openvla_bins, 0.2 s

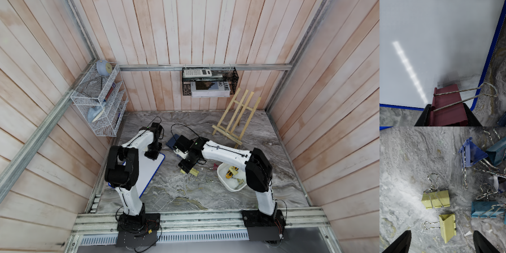R -9 208 858, -19 50 85, 61 -62 50, 78. L -212 180 932, -11 60 79, 29 -74 61, 31. Camera 884, 0 -63 -78

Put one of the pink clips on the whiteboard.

128 128 128 128 128 128 213 128 128 128 128 128 128 150
